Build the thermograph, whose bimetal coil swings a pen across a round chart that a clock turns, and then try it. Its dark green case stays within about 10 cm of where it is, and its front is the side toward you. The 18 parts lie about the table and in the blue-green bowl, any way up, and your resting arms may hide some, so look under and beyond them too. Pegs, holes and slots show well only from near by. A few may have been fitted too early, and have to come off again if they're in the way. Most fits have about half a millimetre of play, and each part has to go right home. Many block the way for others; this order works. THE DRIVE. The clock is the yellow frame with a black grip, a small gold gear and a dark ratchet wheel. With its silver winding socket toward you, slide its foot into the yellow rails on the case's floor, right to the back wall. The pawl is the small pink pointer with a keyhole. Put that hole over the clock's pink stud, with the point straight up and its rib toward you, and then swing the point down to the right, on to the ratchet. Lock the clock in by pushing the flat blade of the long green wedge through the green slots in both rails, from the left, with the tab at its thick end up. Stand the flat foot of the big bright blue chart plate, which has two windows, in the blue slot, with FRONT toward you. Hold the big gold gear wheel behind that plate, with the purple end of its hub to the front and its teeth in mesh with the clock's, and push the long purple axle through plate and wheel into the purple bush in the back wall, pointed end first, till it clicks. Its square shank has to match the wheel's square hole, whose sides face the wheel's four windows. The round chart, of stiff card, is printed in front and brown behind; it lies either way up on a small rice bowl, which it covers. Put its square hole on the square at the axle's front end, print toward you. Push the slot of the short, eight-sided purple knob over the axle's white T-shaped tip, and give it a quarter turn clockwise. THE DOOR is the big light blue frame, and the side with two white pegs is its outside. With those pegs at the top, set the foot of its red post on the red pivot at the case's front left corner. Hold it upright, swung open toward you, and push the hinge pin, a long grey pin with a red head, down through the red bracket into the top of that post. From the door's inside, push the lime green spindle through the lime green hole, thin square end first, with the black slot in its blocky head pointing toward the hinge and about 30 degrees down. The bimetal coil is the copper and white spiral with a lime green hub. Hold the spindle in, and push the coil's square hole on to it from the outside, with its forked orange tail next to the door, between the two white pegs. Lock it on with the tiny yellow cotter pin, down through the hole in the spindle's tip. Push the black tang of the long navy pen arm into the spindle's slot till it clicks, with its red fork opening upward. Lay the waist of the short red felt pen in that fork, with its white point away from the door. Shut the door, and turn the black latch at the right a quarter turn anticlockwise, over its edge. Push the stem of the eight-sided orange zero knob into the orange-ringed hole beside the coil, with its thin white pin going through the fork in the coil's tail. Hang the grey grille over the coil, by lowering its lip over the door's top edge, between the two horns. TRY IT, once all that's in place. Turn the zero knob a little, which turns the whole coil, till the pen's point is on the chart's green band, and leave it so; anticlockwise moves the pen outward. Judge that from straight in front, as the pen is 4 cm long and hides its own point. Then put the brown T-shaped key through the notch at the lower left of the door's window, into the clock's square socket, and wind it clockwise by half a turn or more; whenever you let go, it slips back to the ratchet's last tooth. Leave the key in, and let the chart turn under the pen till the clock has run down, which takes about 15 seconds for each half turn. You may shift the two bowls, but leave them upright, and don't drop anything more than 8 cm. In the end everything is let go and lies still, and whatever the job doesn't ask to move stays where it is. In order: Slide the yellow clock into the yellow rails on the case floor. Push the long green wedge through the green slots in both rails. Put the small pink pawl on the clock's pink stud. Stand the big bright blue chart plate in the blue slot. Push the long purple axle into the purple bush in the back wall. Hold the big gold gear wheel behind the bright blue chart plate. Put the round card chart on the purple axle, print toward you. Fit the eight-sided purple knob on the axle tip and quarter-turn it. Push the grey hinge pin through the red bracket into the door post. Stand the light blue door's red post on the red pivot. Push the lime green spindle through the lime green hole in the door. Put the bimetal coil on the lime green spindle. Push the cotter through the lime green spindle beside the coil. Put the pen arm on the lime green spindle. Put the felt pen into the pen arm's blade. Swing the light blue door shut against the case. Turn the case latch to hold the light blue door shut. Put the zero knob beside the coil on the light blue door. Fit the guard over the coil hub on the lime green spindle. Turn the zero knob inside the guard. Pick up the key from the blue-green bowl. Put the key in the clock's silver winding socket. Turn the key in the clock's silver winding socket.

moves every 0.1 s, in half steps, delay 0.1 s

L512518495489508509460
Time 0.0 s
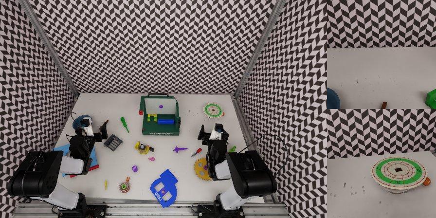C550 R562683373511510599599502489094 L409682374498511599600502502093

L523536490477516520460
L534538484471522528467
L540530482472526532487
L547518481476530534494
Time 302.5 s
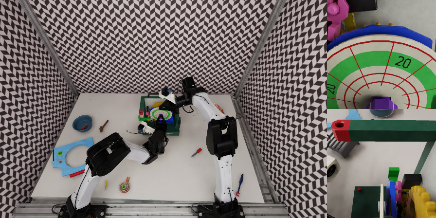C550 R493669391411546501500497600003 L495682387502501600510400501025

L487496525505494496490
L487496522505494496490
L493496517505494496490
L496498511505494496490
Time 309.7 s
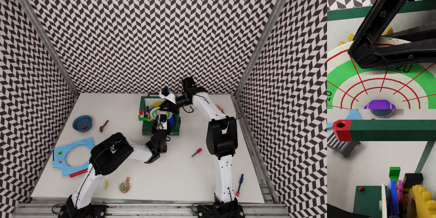C550 R493668390412547501500498600011 L495683389496499600599510504036

R543452507493512498500 L494510431495494494500
R542450514496514498500 L496500435496496493500
R539464503489520496529 L478490435491494489531
R538482489479526494529 L461486433484492487531
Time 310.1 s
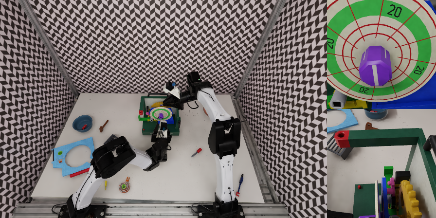C550 R499661393412547505505499600018 L495690379496505600599513503043

R530496482478524493515 L460480447484490487517
R529506485476526494500 L445470461483486483500
R528516489475528493500 L427470471481482482500
R531522489474528491500 L414474471480480483500
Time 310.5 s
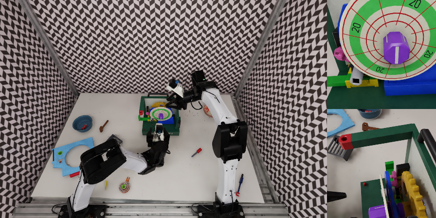C550 R503658390414550510516508598040 L490689372495514599600508504067

R531518489474530491500 L408468474480476480500
R532516491477532491500 L400470476480472477500
R531516489478530493500 L404480477481472482500
R533518490477534491500 L402486469482468479500
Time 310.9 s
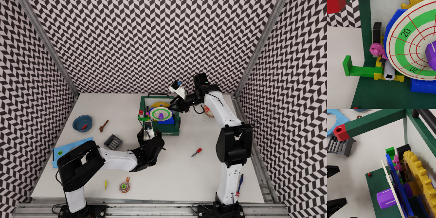C550 R506660387418555514529520594040 L479683369488525596599497513067

R538520489472538490500 L402490460480464477500
R530518492477530491500 L423494466486472483500
R532518491477532491500 L426486463489468481500
R536522487472536490500 L428480462490464477500
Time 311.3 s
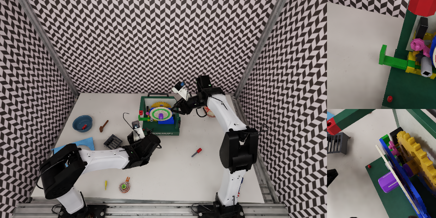C550 R510661384422560519543529585040 L467683365478536591596489527067

R543526479467540489500 L424474458489460472500
R545524479465544488500 L420470456489456469500
R546524476464544489500 L420474453488456471500
R546528476463546487500 L420482450485456471500
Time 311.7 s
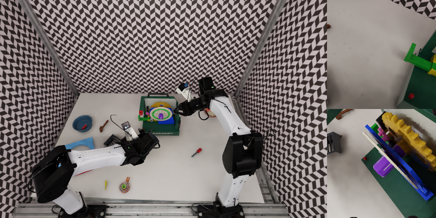C550 R515662382429566524559537572040 L459682360469546583587479545067

R546532474461546486500 L420486447484456472500
R547532475461546486500 L420484447484458472500
R547532472461546486500 L421482449484458472500
R550532472463546487500 L423482448484458472500
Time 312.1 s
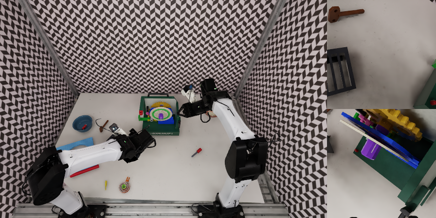C550 R520663378438574527574544552040 L450681355461558571571470564067

R549536471463546487500 L424482446484460472500
R549536471463546487500 L426484445482460473500
R547540472461544486500 L426484445482462473500
R548542469461544486500 L429484445481462474500
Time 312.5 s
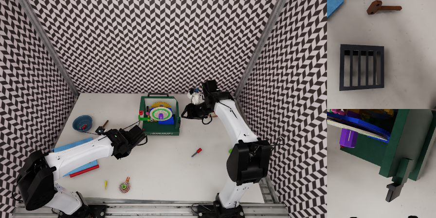C550 R526666375447581526584547528040 L439681349458571557551467579067

R549546468461544486500 L432486445481464474500
R548548467463546485500 L433486444481466474500
R549550465463546485500 L433486444479466473500
R549548465463546485500 L435488443479466473500
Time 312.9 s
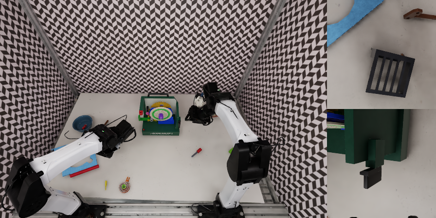C550 R531671372456587522589545502040 L430680344460581542529468590067

R549546465464544486500 L436490442478468474500
R549546465464544486500 L439492439478470474500
R548550464461544486500 L439492439478470474500
R547552462460544484500 L441490438476470473500
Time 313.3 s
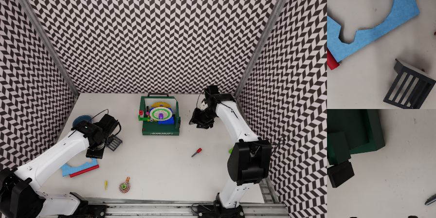C550 R537675368464592517589539477040 L419680339466590527505474596067

R547554462460544484500 L441492438476472473500
R547560462457544484500 L445490439476476473500
R548566461454544484500 L448488440478476471500
R548568461453544485500 L449486441479476473500
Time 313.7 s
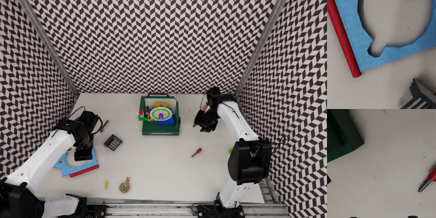C550 R542678365470595511583531455040 L408680333477597512481484597067

R544564462457538487500 L451486447482478476500
R538558464463532487500 L458486454486480481500
R532550467467524489500 L466488461488486486500
R525542471472516490500 L482490468489492491500
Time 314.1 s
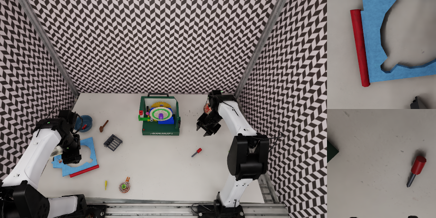C550 R547683363474597502574521437040 L399679328488599503463492592067

R526542469472518490500 L487492469488496492500
R526542469472518490500 L489492472489496494500
R529544469470518489500 L486492472489496494500
R528544468470518489500 L486492472490496495500
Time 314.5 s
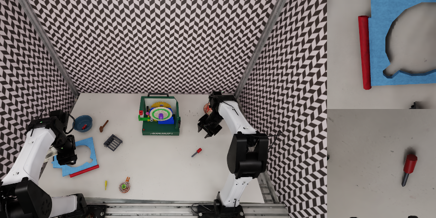C550 R549685362476597498569515429040 L395679326492600500457496590067

R523540469474514491500 L491492474492498497500
R522536470477512491500 L497492476492500499500
R523536469477512491500 L503490479492504499500
R523538469474512491500 L503490479492504499500
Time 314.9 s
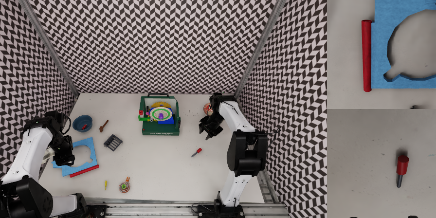C550 R550688361477597494564511424040 L394679325494600499454498589067

R522536470475510493500 L501492480493504501500
R518534471478506493500 L501492480493504501500
R515528474481502493500 L501492483494502500500
R513526475483502493500 L500492487
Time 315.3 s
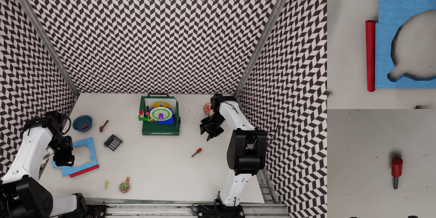C550 R552689360477597492561507421040 L394679324495600497455501589067

R513526475483502493500 L498494491
R513526475483500493500 L498498494
R510522478485500495500
R507514483489500496500
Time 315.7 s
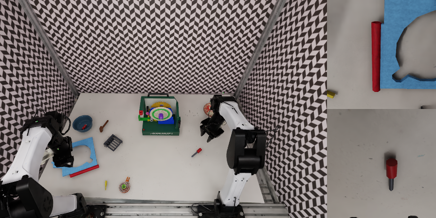C550 R553691359479597488561503421040 L394679323495600495456502590067

R505506490
R502500496
hold
hold
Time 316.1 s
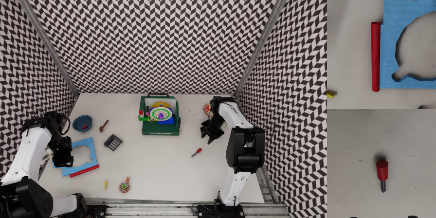C550 R554692357481597484561499421040 L394678323495600496455502589067

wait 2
R495526515513500497500 L495528515507500502500
R490554528523502493500 L490552528512502505500
R489552530525502492500 L491554529512502505500
R483546526528498492500 L490560528511502504500
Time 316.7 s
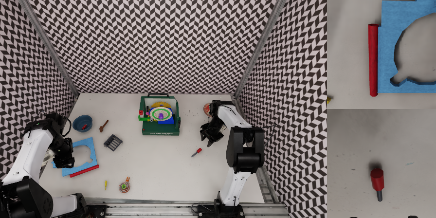C550 R554699355482597483560497420040 L394683323494600497455500589067

R475542517526496493500 L488566526510502502500
R477534507520496496500 L492560518507502502500
R481528511519498497500 L493568517
R486524523520498499500 L493576517504502499500
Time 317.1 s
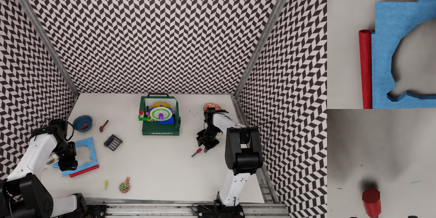C550 R551708352485598486561498421040 L393692324493600499456497590067

R487514522519498497500 L495566512
R487514516514498498500 L497562505499500498500
R488512513510498499500 L500556503499502498500
R490516506507498499500 L503558495495500497500
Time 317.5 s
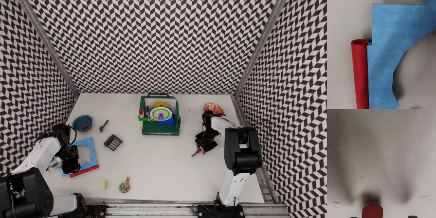C550 R550713352486598488561499421040 L392701324493600499456498590067

R491510508507498499500 L502554496
R491506508506498500500 L500544500
R492502512507498499500 L498538501
R492500512506498500500 L501528502
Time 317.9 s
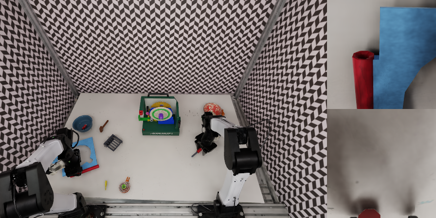C550 R550714352487598489561499421040 L392708323494600497455500589067

R492500512506498500500 L501526502
R491500511506498500500 L502526499
R492500509 L503530495497502497500
R495500507 L505530493495502497500
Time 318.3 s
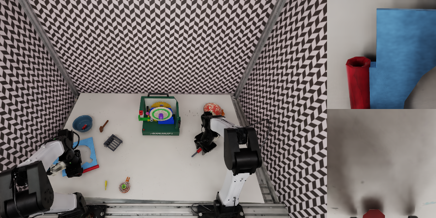C550 R550714352486599490561500421040 L392710323494600498455499589067

R498498504 L503530495495502497500
L503522497
L505518496
L503514497
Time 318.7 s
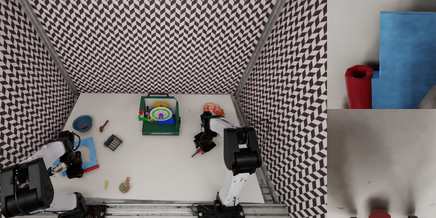C550 R549714353486599491562501421040 L392713322494600496456501590067

L505512496
L505512493
L505512493
L503510495
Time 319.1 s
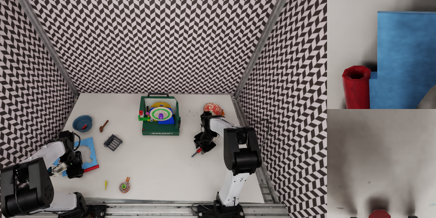C550 R549714353486599491562501421040 L392713322494600496456501590067

L503506497
hold
hold
hold
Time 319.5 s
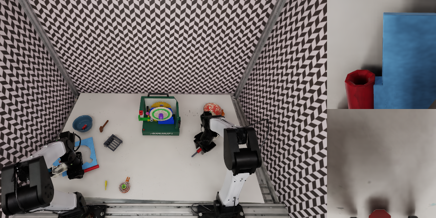C550 R549714353486599491562501421040 L392714322495600495456502590067

R500500500500500500460 L503500500502500499460
R500498500500500500460 L503500500502500499460
R500498500500500500483 L501500502502500499460
R500500500500500500485 L501500502500500500460
